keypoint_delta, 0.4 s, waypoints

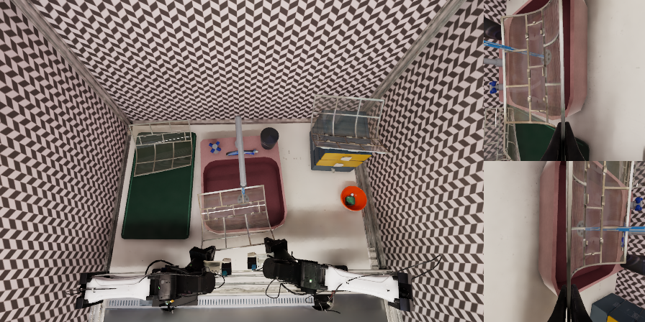R 90 973 41, -39 73 56, -10 -64 76, 2. L -112 968 14, 40 71 58, 8 61 -79, 2. Camera 1150, 0 94 35, 100 0 0

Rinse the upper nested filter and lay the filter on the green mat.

R452501499490497495489503488 L456499473491495514488500507
